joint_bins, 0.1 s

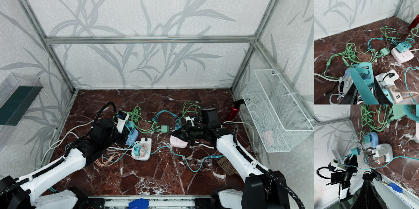R joints 11 72 47 -23 -55 60, 269 -113 192, 21 88 -43, -33 -35 -88, 1. L joints -32 67 39 -4 -1 -2, 310 109 175, 73 -44 -53, -51 -86 1, 26. Camera -130 -42 889, 64 1 -77, 0 -100 -1

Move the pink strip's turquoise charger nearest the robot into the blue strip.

137 129 127 135 134 127 6 129 133 120 142 129 128 0
